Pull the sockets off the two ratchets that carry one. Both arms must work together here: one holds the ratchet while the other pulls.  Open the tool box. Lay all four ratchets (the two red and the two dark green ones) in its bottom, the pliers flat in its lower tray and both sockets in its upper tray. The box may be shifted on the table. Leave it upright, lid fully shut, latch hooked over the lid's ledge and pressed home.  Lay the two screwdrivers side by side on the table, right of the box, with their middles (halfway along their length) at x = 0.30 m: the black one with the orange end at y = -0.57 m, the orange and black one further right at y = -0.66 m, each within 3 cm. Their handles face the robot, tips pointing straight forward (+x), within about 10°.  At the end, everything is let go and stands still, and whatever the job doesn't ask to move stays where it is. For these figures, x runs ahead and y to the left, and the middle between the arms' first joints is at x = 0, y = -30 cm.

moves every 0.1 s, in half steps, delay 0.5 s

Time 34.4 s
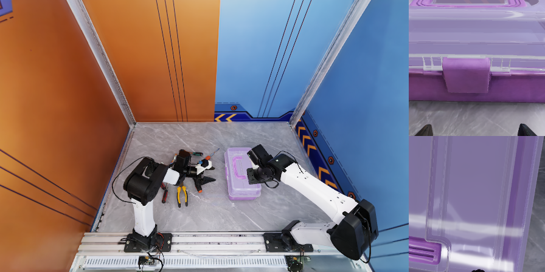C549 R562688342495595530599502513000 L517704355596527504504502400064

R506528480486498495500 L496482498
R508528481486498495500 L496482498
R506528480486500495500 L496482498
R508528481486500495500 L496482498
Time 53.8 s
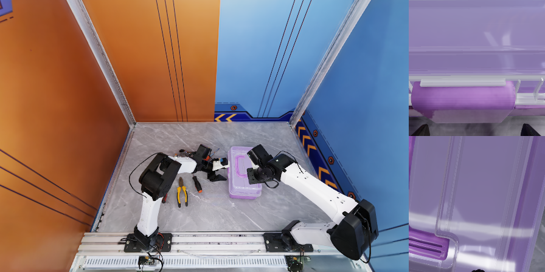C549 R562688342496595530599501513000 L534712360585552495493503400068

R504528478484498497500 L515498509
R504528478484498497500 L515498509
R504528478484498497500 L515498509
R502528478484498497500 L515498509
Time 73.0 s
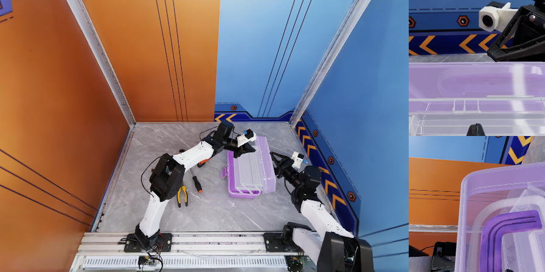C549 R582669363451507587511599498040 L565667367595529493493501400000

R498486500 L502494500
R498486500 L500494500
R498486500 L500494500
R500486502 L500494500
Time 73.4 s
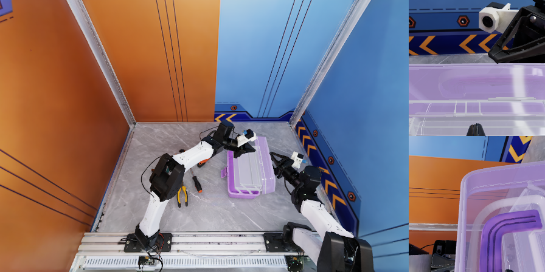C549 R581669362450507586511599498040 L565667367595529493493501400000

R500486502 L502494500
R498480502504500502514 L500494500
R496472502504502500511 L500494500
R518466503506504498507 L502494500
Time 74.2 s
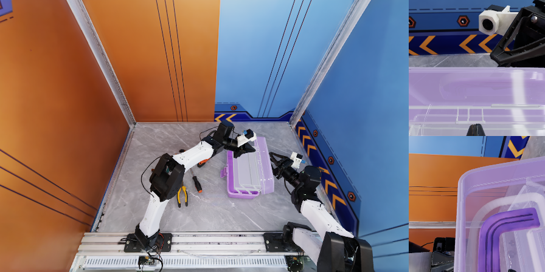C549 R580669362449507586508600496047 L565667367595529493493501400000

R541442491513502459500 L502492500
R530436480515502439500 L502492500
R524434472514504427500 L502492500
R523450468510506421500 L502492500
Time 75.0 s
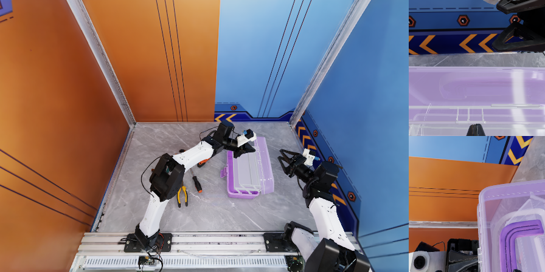C549 R590659359449512585519598497051 L565667367595529493493501400000

R505478464503512414500
R473482460503512418500
R447484458504516422500
R427486458506520426500
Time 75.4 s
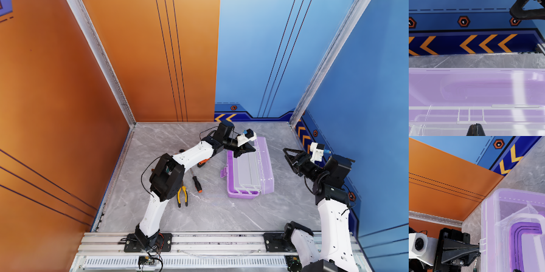C549 R591651354455525586549587501051 L565667367596529494493501400000

R438484469510532431500
R451482482513544433500 L472506502
R445480490518550431500 L443516505
R429474488524548430500 L415524503
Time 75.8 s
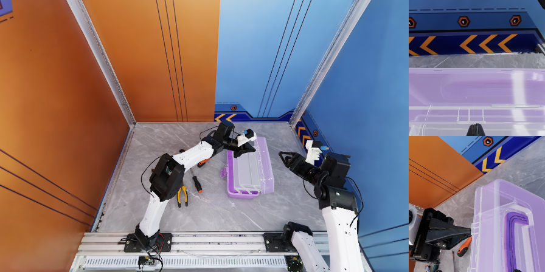C549 R586649348462537585573569502051 L565667367595529494493501400000

R423466488530546430500 L397510506506502498500
R454478500531544442500 L384496501512504499500
R491490517529540458500 L379492488514508501500
R532506529520534478500 L372502476511510507500
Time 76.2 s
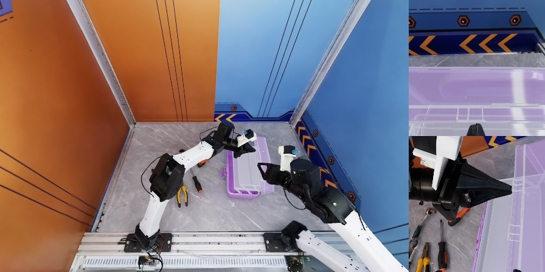C549 R561651337465551578590541513051 L564669366595530493493500400000

R532514531513522489500 L370518469507510511500
R527536534504514494500 L374530466503510514500
R525564536499510492500 L378536464501510514500
R519576536493504493500 L399530464499512512500
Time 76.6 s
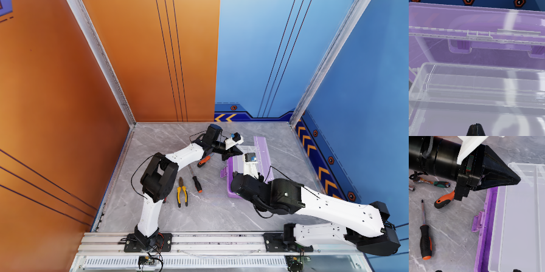C549 R540657331489560579599508509051 L549676369594534496497498400000

R509574535492500497500 L417524461497512508500
R502542528 L449512464496512502500
R496510522 L471504464496510500500
R495488518508498497500 L486496469496510498500
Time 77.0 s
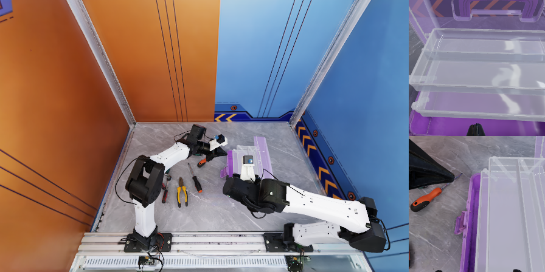C549 R543664334500561579600502498051 L530678368592540498497503400000

R503484516510500495500 L490492473494508496500
R507486517511500491500 L490490475494506496500
R509484517511502491500 L492490477495506494500
R509484517511502491500 L492490477495506494500
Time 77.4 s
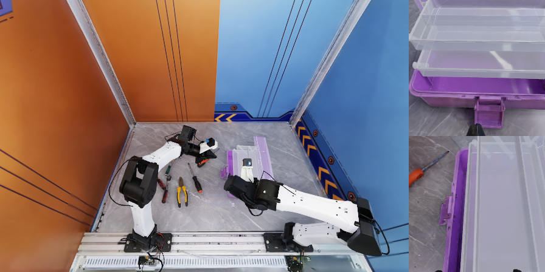C549 R545677336501568573600502496051 L518682367589545498495504400000

R511486517511502491500 L492490477495506494500
R511484517511502491500 L492490477495506494500
R511484517511502491500 L492490479495506494500
R511484517511502491500 L492490479495506494500
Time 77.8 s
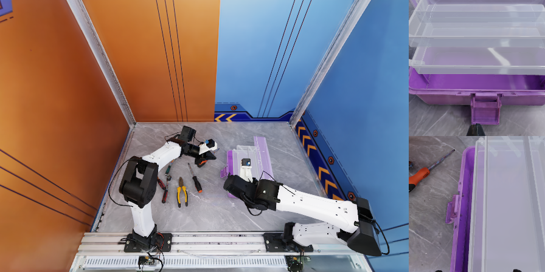C549 R543678336499568573600504497051 L518683366589546497494504400000

R511484517511502491500 L491490483496504496500
R511484517511502491500 L491492485
R509484517511502491500 L491494485
R509486515511502493500 L491494487
R505486510508502495500 L491496487494502498500
R505488508508502497500 L493496487494502498500
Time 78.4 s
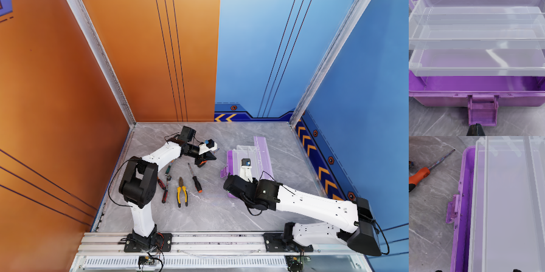C549 R543678336499568573600504497051 L518682365589545495493504400000

R503488508506502498500 L493496489
R503490508506502498500 L493496489
R504490506506502498500 L493496489
R504490506506502498500 L493494489
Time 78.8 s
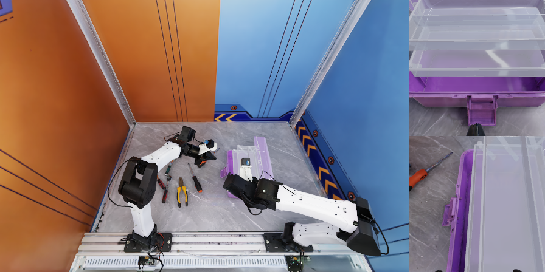C549 R544677337501567574600501498051 L518682365589545495493504400000

R505490506506502498500 L493496489
R505490506506502498500 L493496489
R505490506506502498500 L493496489
R505490506506504498500 L493496489
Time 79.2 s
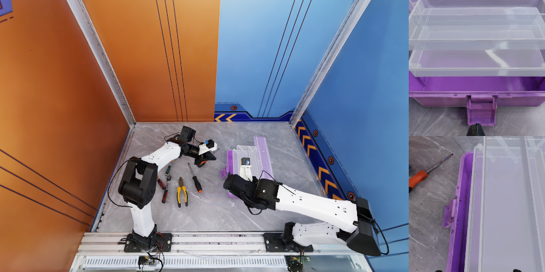C549 R544677338501567575600501498051 L518682364589545495493504400000

R507506519506506498500 L501530464496504496500
R508524531506508498500 L509566441496506496500
R507538539504508498495 L518596423496506496500
R505548539504506496495 L530598428501506492500
R502542530 L539578445507504491500
R498536522 L545562464511502491500
R497522512 L549538488511498491500
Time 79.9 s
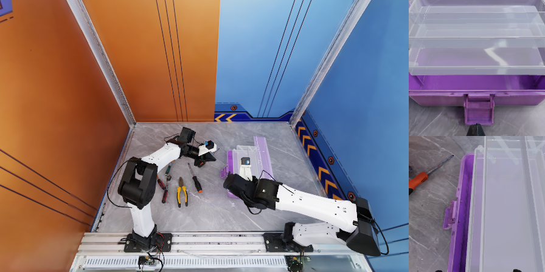C549 R544677339501566575600502497051 L517685362589545494492502400000

R495510508 L550532502508496495500
R496504504 L547526510504494498500
R500504502 L547524510504492500500
R502506500 L550524508502492502500
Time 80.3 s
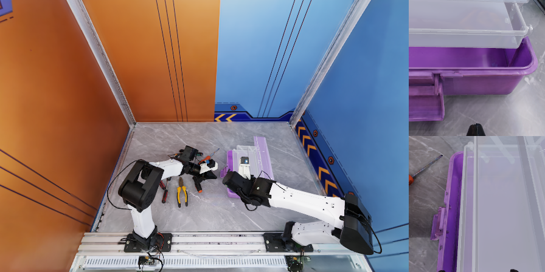C549 R546685344506566575600499493047 L520702347589544488488498401000

R502506500 L551522510502492502500
R504508498498500498494 L537518513500492502500
R504508498498500498494 L524512520502492502500
R504508498498500498488 L514506523504492500500
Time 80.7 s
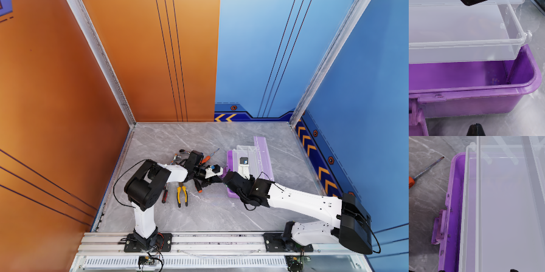C549 R545686345504564576600501494047 L527705344590541488486502401000

R504508498498500498488 L510504523504494500500
R504508498498500498488 L511506519504494500500
R502508498498500498488 L511506519
R502506498498500498488 L511506519
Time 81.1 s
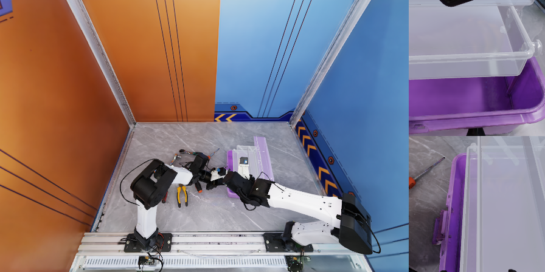C549 R545686345504564577600501494044 L533707342590541487486501401000

R500504500500500500488 L511506519
R500502498500500500490 L511506517
R500502498500500500492 L511506517
R500500500500500500494 L511506517
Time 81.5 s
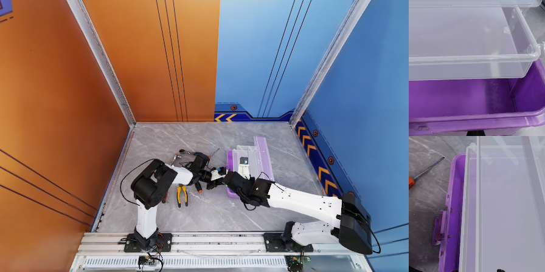C549 R545686345504564576600501494026 L533707343590542489487501401000

R500500500500500500495 L509506517
L511506517
L509504515
L507502513
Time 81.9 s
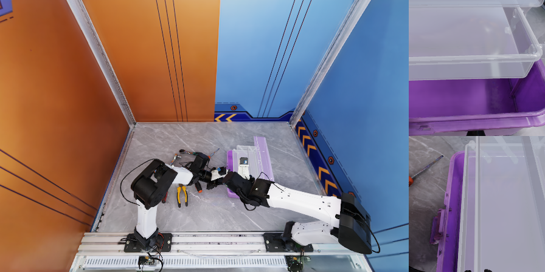C549 R545687345505565576600500494008 L533707343590542489487501401000

R500500500500500500504 L507504511
L507504511
L507504511
L507502511
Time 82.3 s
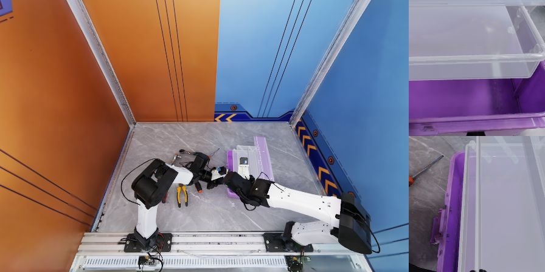C549 R545687345505565576600500494003 L534708344590542490488502401000

L507504511
L505502508
L505502506
L505502506
L504502506
L504502506
L505502506
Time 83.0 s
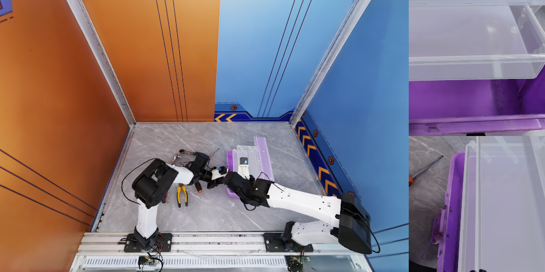C549 R545687345505565576600500494003 L534708345590542491489502401000

L505502506
L505502506
L504502506
L504502504
L504502504
L504502504
L504502504
L504502504
L504500504
L504500504
L504500502
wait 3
R504494498
R510488499
R520480498
R528472496
R541468495
R546466496
R551470494 L496502500
R553474494 L496502500
R553482494 L496502500
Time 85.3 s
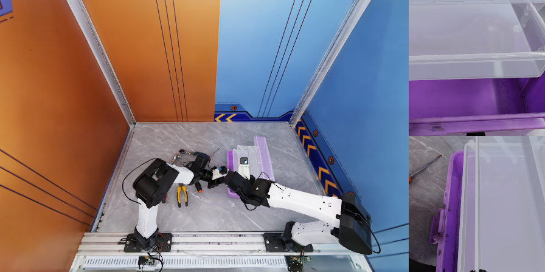C549 R546686345505565576600499494002 L535708345590542491489503401000

R551486494 L496502500
R549492494 L496502500
R547496494 L496502498
R543498493 L498502498
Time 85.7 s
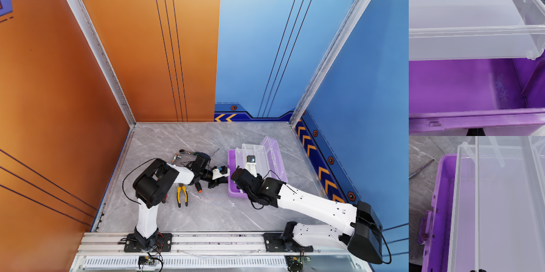C549 R552683345505565576600501493002 L535708345591542492489503401000

R539500495 L498500496
R533502495502494504500 L498500496
R528504496502494504500 L498500496
R522502498504492504500 L498498496
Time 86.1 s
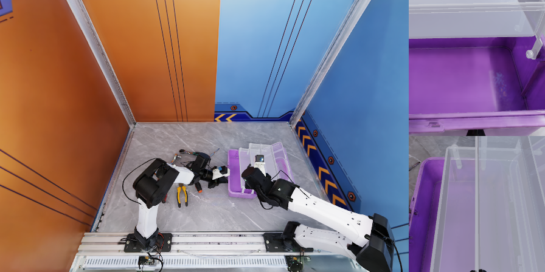C549 R561681345506565576600500492002 L535708346590542492490503401000

R518502499504492506500 L498498496
R514502499504492506500 L498498496
R512502501505492506500 L500498496
R506500500505492506500 L498500496
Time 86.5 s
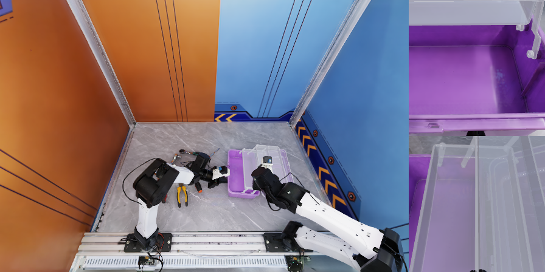C549 R570683344508566575600498491002 L535708346590542492490503401000

R504502502506492504500 L498498496
R500500502506492504500 L498498496
R498502504506492504500 L500500496
R494498504505492506500 L474472500486484499500
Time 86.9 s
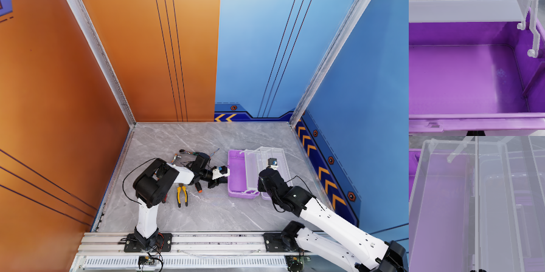C549 R576686343509566574599498490002 L535708346590542492490503401000

R492496505505494508500 L448446504474466500500
R490494505505496508500 L427422506466450499500
R488494505503496508500 L418408519464440499500
R488494505503496508524 L429432528462436501514
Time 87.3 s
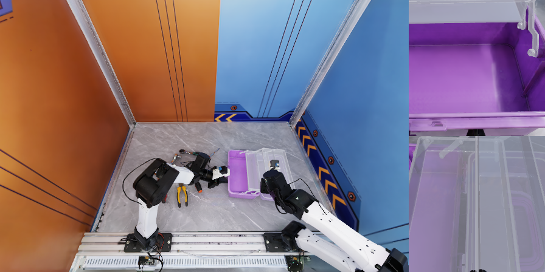C549 R579689342509566575600497491002 L535708346590542492490503401000

R488494505503496508524 L439468531454434504506
R488472497504498506515 L449502534449434506500
R491450491504498506500 L453514538447432506500
R489432491504482504500 L454514546452430504507
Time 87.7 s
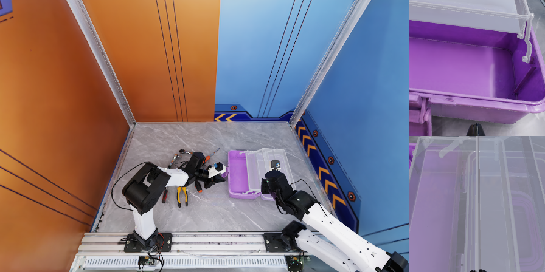C549 R580689342508566575600497492002 L528700346591541501504493400000

R488416497506468504500 L454510550454428504507
R484420501504450502500 L454508552456428502507
R478430502498436498505 L455504557458428503500
R468434501496424498506 L459494561460428501506
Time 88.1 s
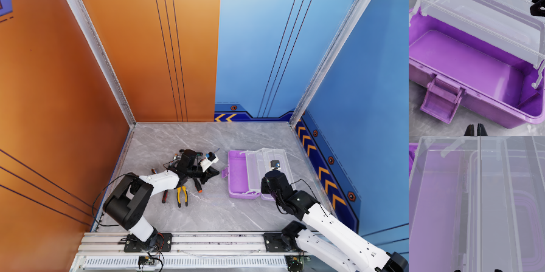C549 R579689342507566575600498493025 L522692350589541518529478407003

R458432499498416498500 L461488563464428501500
R452432498500412498500 L461492561464428501506
R448436494500410498500 L457504555460428503500
R450436492500412500505 L456512553458428503505
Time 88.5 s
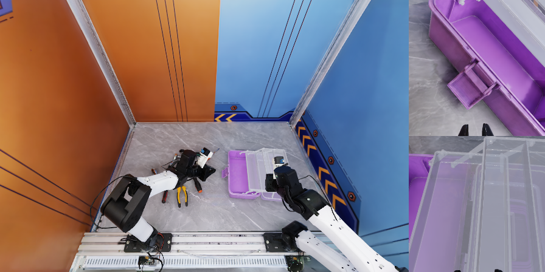C549 R581680342498566575600500503026 L516695357578552535560457432011

R453436488502416502505 L454518550455430504500
R455444484504428502500 L452520548455430504505
R460452479504438504500 L452520544455430506500
R464462477506456504500 L448520542455428506506
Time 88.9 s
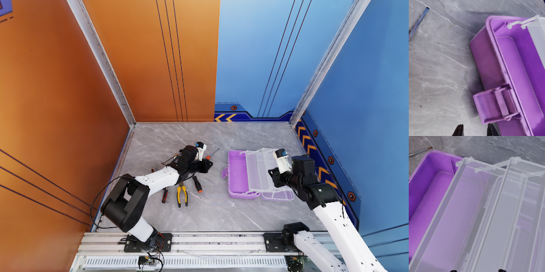C549 R581673344481569570596499527030 L513693365566558548575448460018

R474470480504470506500 L444522542455428506500
R477476482504480506500 L441522539455428508506
R481476486504486506500 L439524535453428508500
R483474491505490506500 L449522516465446509500
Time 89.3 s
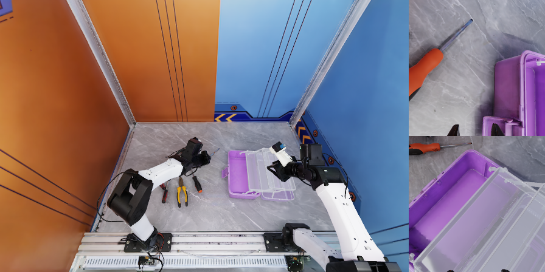C549 R578667347461573556582500558034 L510693373550568553582443496024

R485474493505492506500 L456520496475466508500
R485474493505492506500 L463520483483480509500
R485474493505492506500 L471514488489488509500
R485474493505492506500 L474508496495490508500
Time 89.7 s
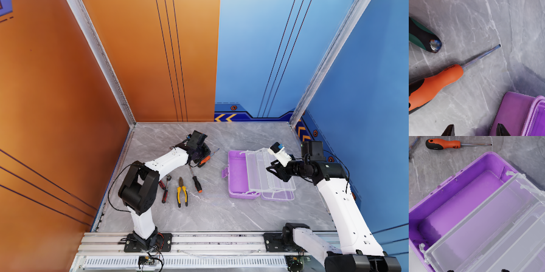C549 R576665345453573549572500569034 L506694383532580551576446537032

R485474493505492506500 L478506498497492508500
R485474493505492506500 L480504500499494508500
R486476495505494506500 L480504500499494508500
R490484495504496504500 L480504500497494508500
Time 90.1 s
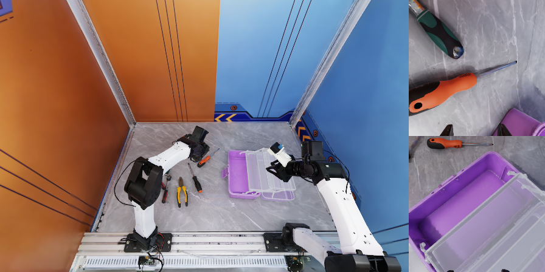C549 R575665345452573549572500570034 L503696384524585546569452553033

R494492496 L480504500497496508500
R498494496 L480504500497496508500
R498494498 L480504500499496508500
R498494498 L482504501500494506500
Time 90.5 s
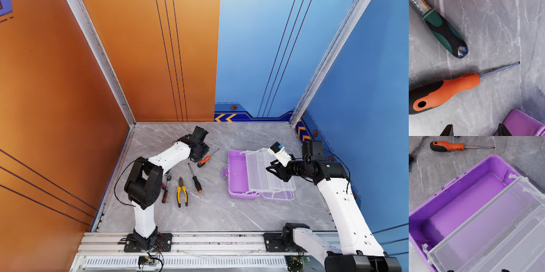C549 R575664344451572549570500571034 L503696384523586545569453555033

R498494498 L482506501500494506500
R498494498 L480504500500496506500
R498494498 L480504500500496506500
R498494498 L480506500499496508500
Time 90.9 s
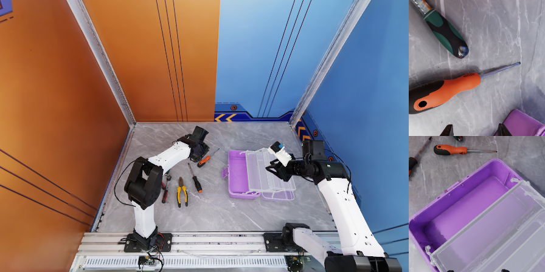C549 R574663344449571549570501572034 L502696384523586545569453555033

R498494498 L482506501500496506500
R498494498 L482504501500496506500
R500494498 L482504501500496506500
R500494498 L482504501500496506500
R498494498 L482504501500496506500
R498496498 L482506501500496506500
R498496498 L482504499500496506500
R500496500 L486504497498496506500
R498496498 L481508511486480505500
R500496500 L472508524473462506500
R500496498 L465510537465446505507
R500496500 L457514533459438505507
R498496498 L453520516455438506506
R498496498 L454522504453440506500
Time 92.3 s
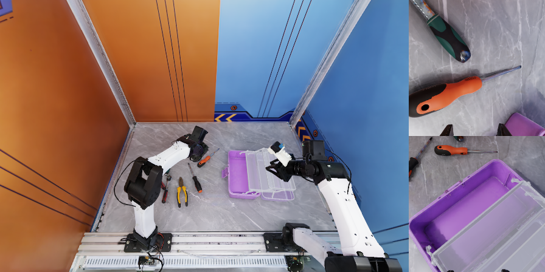C549 R574663344449571549570501572034 L501696384521587545568454557033

R498496500 L456522492455448508500
R500496500 L461522483459456509500
R500496500 L466520471469472510500
R500496500 L473518464475482508500
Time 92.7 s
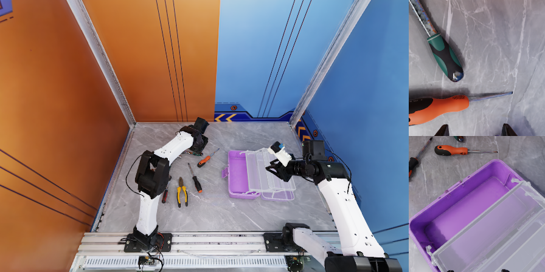C549 R574663344449571549570501572034 L499695394513591539552461576040

R498496500 L479514464481490509500
R498496500 L484510475487494507500
R500496500 L487508481492496505500
R500496500 L489508485492498505500
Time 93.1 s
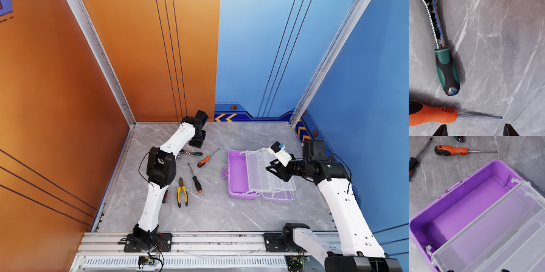C549 R574663344449571549570501572034 L496696400505596527532473591042

R500496500 L489508485492498505500
L489508485492498505500
L489510485492498505500
L489510485492498505500
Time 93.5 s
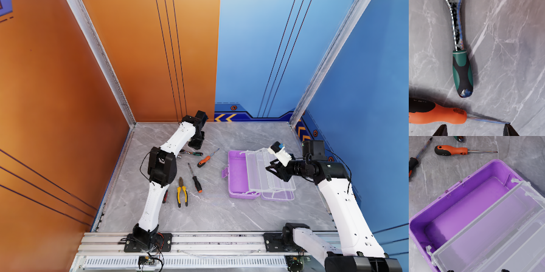C549 R574663344449571549570501572034 L495697397503598522528478593042

L489510487492498505500
L489510487492498505500
L489510487494498505500
L489510485494498505500
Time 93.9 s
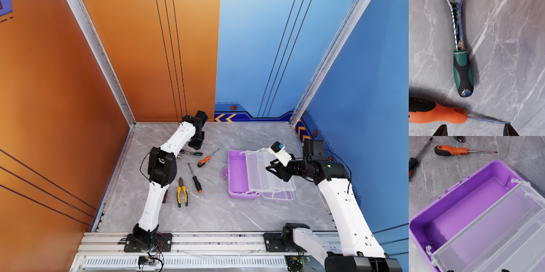C549 R574663344449571549570501572034 L494697397503598522528478594042

L489510485492498505500
L489512485492498505500
L489510485492498505500
L489510485492498505500
L489510485492498505500
L489510485494498505500
L489510487494498505500
L491510487494498504500
L489510487494498504500
L491510487494498504500
L491510487494498504500
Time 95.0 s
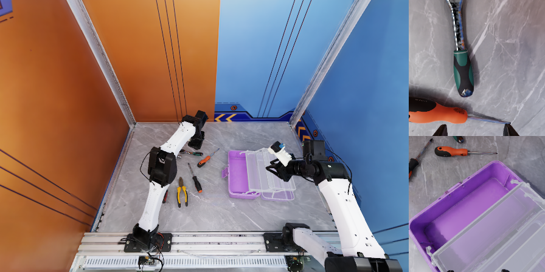C549 R574662344449571549570500572034 L494697397503598522528479594042

L486538495494496502500
L482564501492494499500
L480584500490494499500
L482586505492494497500
L494580505494496498500
L502576504
L506560504
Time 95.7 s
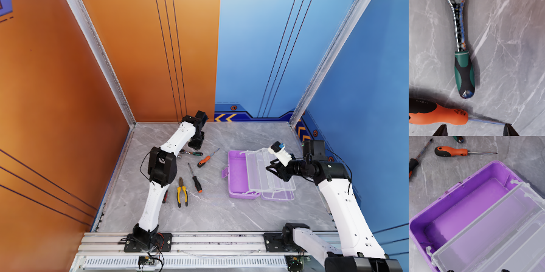C549 R574662344449571549570500572034 L494699397502598521528480594042

L504550500
L502538498
L500536494
L499534492
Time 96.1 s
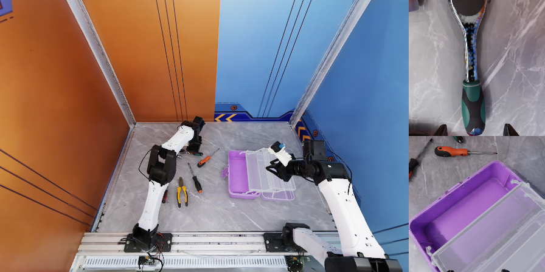C549 R574662344449571549570500572034 L491710398501598518525482595042

L497534488494500500500
L497534486492498499500
L497532486492500499500
L497530488494500500500
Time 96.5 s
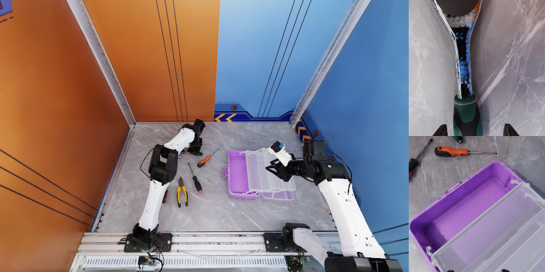C549 R574662344449571549570500572034 L491715400502598519525481595042

L497530488494500500500
L495530486492498501500
L497528488492500501500
L497526488494500500460
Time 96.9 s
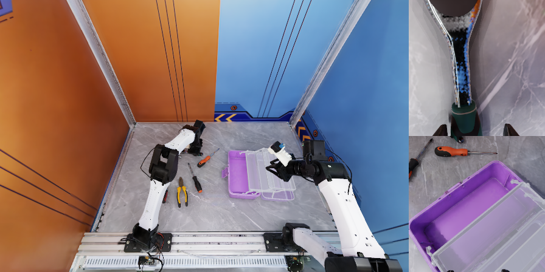C549 R574662344449571549570500572034 L492718400502598519525481595042

L497522488494500500460
L497516488494500500478
L497516488494500500478
L497516488494500500478
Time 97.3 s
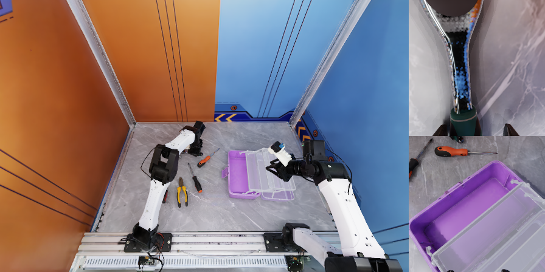C549 R574662344449571549570500572034 L492719400502598519525481595042

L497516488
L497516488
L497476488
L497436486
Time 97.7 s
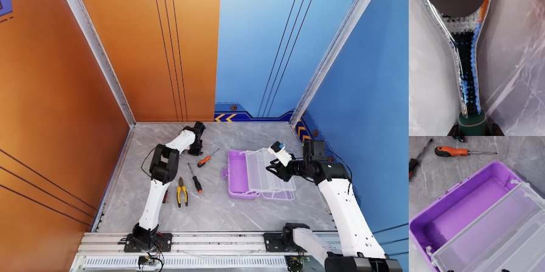C549 R574662344449571549570500572034 L492720400502598519525481595024

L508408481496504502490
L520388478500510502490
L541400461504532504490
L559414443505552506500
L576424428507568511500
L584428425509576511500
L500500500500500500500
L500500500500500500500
